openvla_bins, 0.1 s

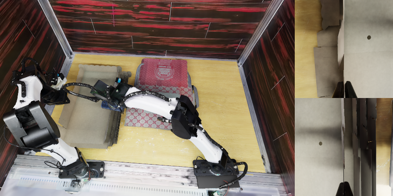R -170 30 881, -26 11 96, 94 23 23, 1. L -393 18 883, 24 32 92, 97 -9 -22, 2. Camera 889, -1 -54 -84

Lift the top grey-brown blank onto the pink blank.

127 127 128 128 127 128 0 127 129 129 129 128 128 0
